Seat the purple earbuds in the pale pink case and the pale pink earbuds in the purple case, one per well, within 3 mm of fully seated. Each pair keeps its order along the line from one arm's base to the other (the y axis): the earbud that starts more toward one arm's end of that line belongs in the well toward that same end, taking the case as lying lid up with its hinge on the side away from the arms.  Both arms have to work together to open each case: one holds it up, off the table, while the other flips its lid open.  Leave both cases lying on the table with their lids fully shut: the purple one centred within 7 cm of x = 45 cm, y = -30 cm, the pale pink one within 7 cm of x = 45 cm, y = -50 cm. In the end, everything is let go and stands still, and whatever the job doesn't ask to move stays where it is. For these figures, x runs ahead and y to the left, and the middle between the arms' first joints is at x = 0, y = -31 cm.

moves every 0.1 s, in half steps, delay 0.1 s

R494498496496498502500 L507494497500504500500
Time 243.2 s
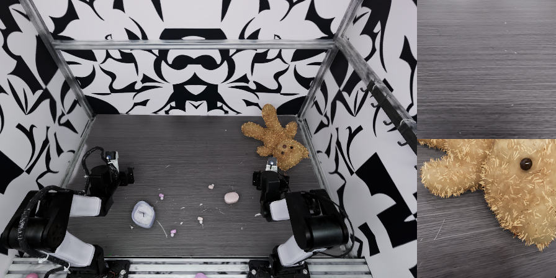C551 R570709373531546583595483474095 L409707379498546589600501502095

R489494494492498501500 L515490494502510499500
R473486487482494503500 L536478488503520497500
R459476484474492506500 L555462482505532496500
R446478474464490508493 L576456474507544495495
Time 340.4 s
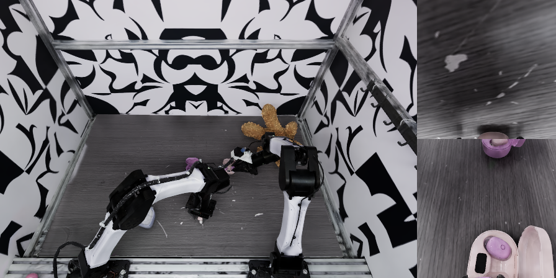C551 R529713381419559500498498600019 L494721327491597476595501469035

R489498511513498499500 L507502501
R492498512513498499500 L505502502
R494502511512498497500 L505502502
R494508507510498498500 L503502503
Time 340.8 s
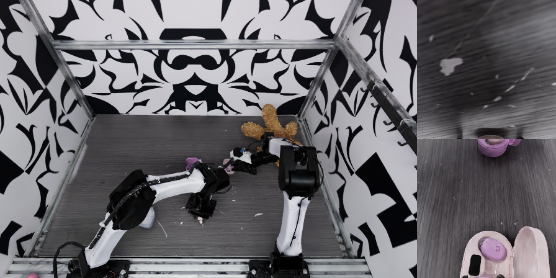C551 R528714381419559501499496600019 L494721327492597476595500469035

R494508507510498498500 L503500501
R496508506508498499500
R494504507508498499500
R494504507506498500500
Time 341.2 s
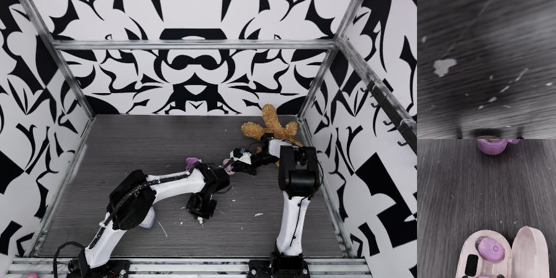C551 R528715381419559502499495600019 L495721327493597476595499469035

R493504505506498498500
R495504504506498498500
R495502504506498498500
R495502504
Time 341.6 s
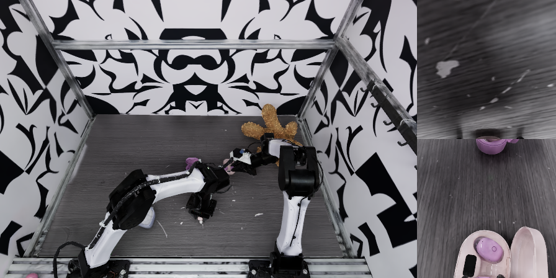C551 R528715382419559502499494600019 L495721327493597475595499470035

hold
hold
hold
hold
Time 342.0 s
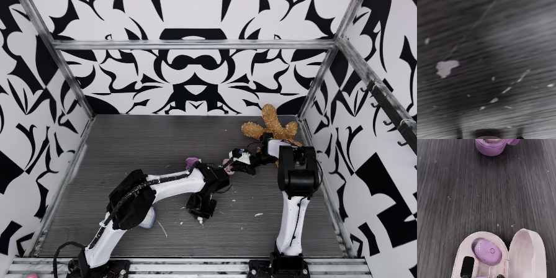C551 R527715382419559503498492600019 L495721327493597475595499470035

hold
R502500499502500499514 L500500500500500500495
R502500499500500500505 L501500502500500500495
L501500502500500500494
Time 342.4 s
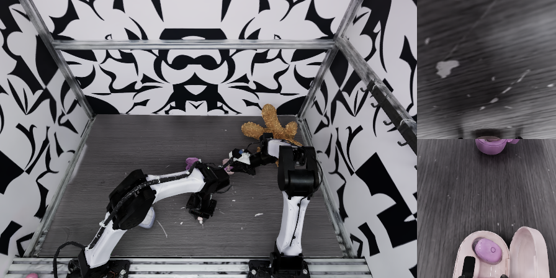C551 R528716382419559503498493600026 L495721327493597475595499470032

R501496502 L500500500500500500494
R501496502 L500500500500500500494
R501496502 L500500500500500500494
R501496502 L501500502500500500494
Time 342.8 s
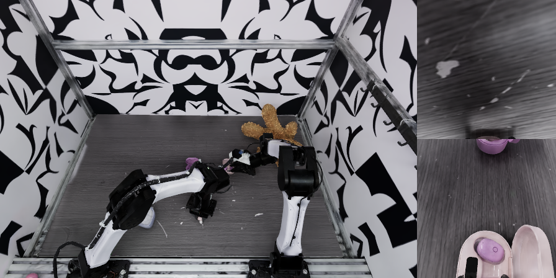C551 R528716382419559503498493600025 L495721327493597475595499470024

R501496502 L500500500500500500494
R501496502 L500500500500500500494
L500500500500500500494
R501496502 L500500500500500500495
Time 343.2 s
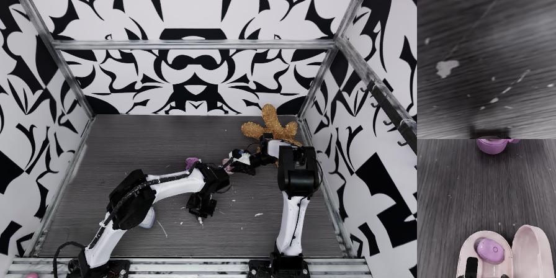C551 R528716382419559503498493600025 L495721327493597475595499470020

R501496502 L500500500500500500507
L501494502
L501488502
L499478507503504497500
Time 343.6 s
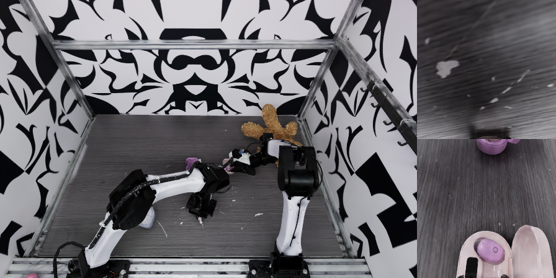C551 R528716382419559502498493600025 L495721327494597475595499470019

L495466513506508493500
R504496500 L489458526512516487500
R506494500 L486450536518522480500
R516482496 L483448548525530472500
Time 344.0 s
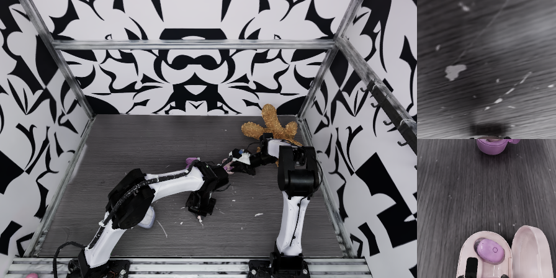C551 R528716382419559502498493600025 L494720329495597476594497467019

R523474493 L485452558530536466500
R530458488503502497500 L487460564533540465500
R533446485504502494500 L490466567534542462500
R521442483509504485509 L494468569536542462500
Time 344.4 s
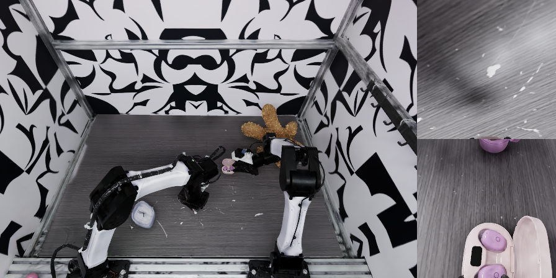C551 R531713381420559502498493600025 L489715336505599485589489455019

R512450482509508479509 L496466571538544461500
R501474482511514468516 L501464571539544458500
R495494489510518461511 L505464571541546457500
R488506498512522456517 L506464569540546456500
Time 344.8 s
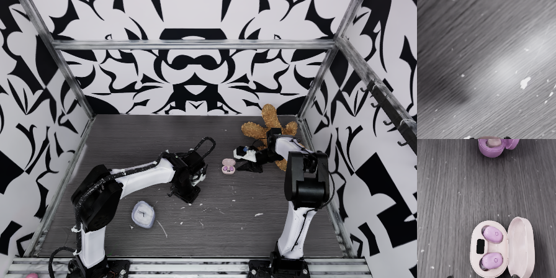C551 R533705378426567509500487599041 L484714344517598495578483440019

R491508510515524453512 L509462570540546456500
R498506516519528451517 L511460569540546456500
R501504519521530450512 L513458570541546453500
R502502521523530450516 L513456568543548452500
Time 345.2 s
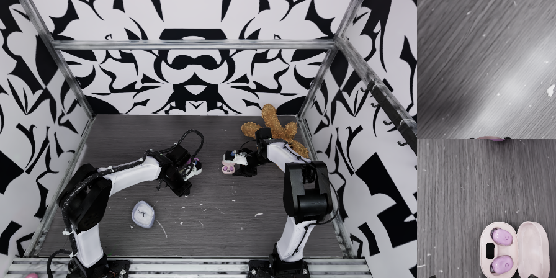C551 R529705376444581516503482598063 L480714353532595502564480426019

R503502523523532452511 L513456568543548452500
R505500522523532452512 L515454568546548453500
R507498523525532451506 L516452567546548453500
R507496523527532450500 L516456565546550453500
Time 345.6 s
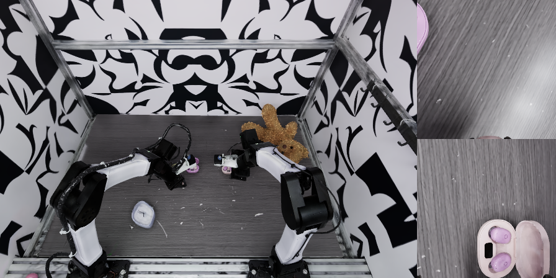C551 R526706375466590527506474596080 L477713362549587506547480414019

R509492522528532452500 L512462562546550453500
R512490523528532456500 L510472561542550455500
R512486525527530461500 L509478559542550455500
R514486524525526471500 L512476556541546457500
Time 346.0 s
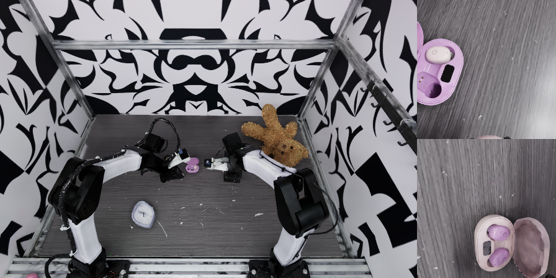C551 R524707375491593536507464593082 L474711371564576507528486405019

R512488525521520478500 L516466554542542459500
R512490523516516485500 L517462547541538462500
R509492522513512490500 L521462535534530471500
R504494520510510494500 L518468527528526473500
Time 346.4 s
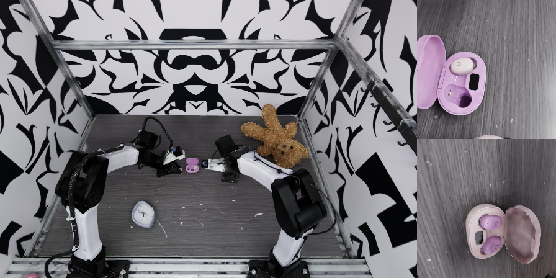C551 R525706376503591542508458590082 L472712377575566505512493401019

R503498518509508496500 L516470524525524477500
R500498517507506497500 L512474525525522477500
R500498515508504499500 L508478525521520478500
R497496514507502501500 L509478518518518482500
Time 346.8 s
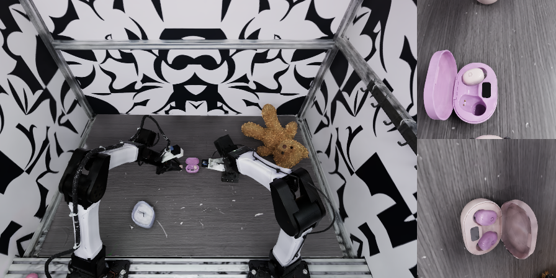C551 R526706377506590543510457590082 L472711381580560503504500400019

R496494510507502501500 L511478517518518482500
R496496506 L510478515518516480500
L511478511515514483500
L510480509512510487500
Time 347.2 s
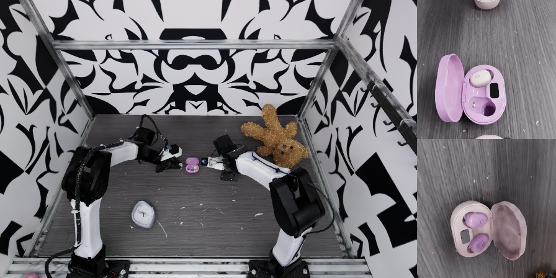C551 R525705378506589546511454588082 L472711383583556502499504400019

L511478506510510487500
L513478505510508487500
L511480506511508489500
L511482506509506490500
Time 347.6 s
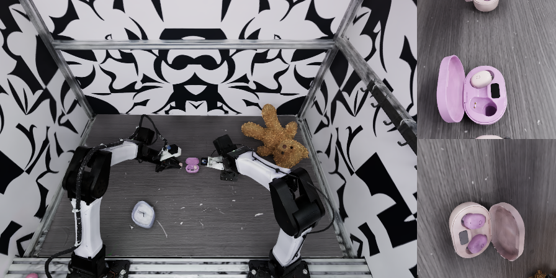C551 R525705378506589546511453588082 L472711383583555501497505400019

L509484507510506492500
L507486508508504493500
L504492505505502496500
L502496504
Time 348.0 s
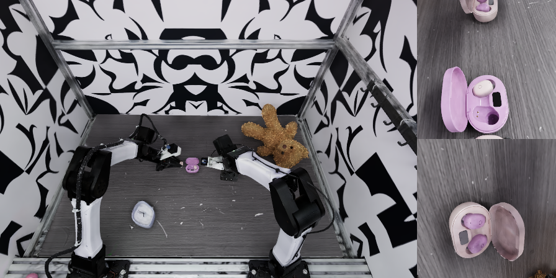C551 R525705378506589546511453588082 L473709383586552500495508400019

hold
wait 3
R501506502 L504502500
R502512506 L511502500498502501500
R503524514502496499500 L523504499497504499500
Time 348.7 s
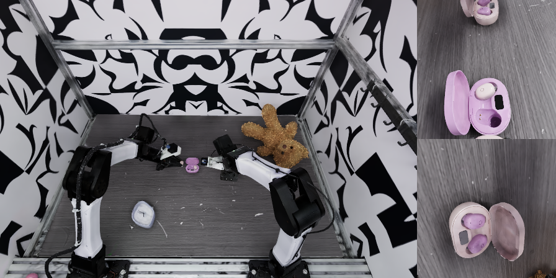C551 R525705378506589546511453588082 L474708384586551500495510401019

R505536522 L536504498496506500500
R503546524503494501500 L545508495493508499500
R507546527503494501500 L550508490493508499500
R505532522503496501500 L537506489493506499500
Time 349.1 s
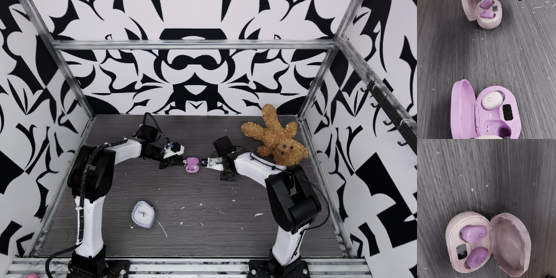C551 R525710381506588547510453588082 L478709385586551498492510401019

R499524520503496501500 L524510490493504499500
R499520518 L517512495496502500500
R499518513 L513510495
R502516510 L512512493
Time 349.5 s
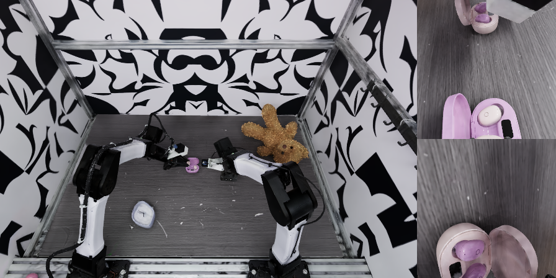C551 R525714383506588548509452587082 L481711385586550496490508401019

R501512508 L510514494
R503510507 L510516492
R502510506 L510520492
R503508503 L509522490
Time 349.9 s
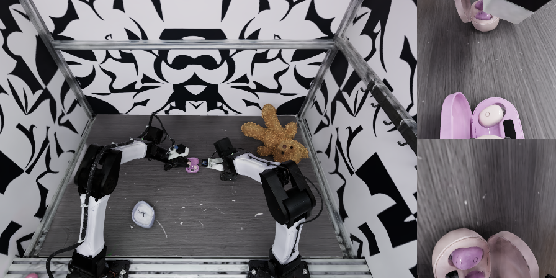C551 R525715384506587548509452587082 L481713385586550496490509401019

R502508504 L508522488
R501508502 L507518486494502500500
R503508501 L505516485494502500500
R503506501 L507512484494502500500
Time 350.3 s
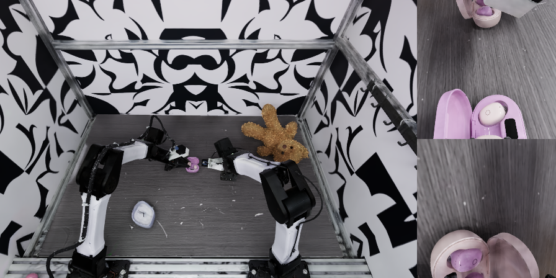C551 R525715384505587548509452587082 L481714386587550496490509401019

R503504501 L507508486
R500504500 L505506487
L505506487
L505506487
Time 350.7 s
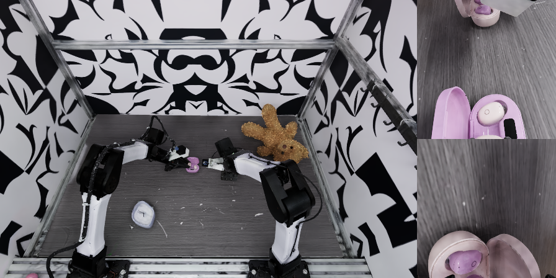C551 R526715385505588548509452587082 L482715385587550496490509401019

L504506488
L501506491
L498506494
hold
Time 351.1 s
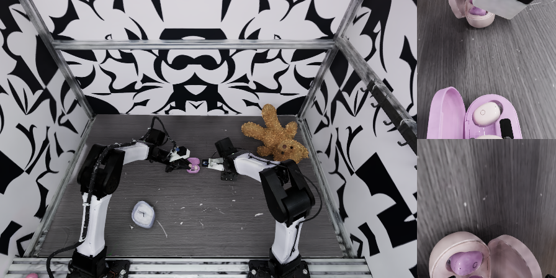C551 R526716385505588548508452587082 L482715384587550494489508401019

hold
L499502498498498501514
L500500500498498501506
hold
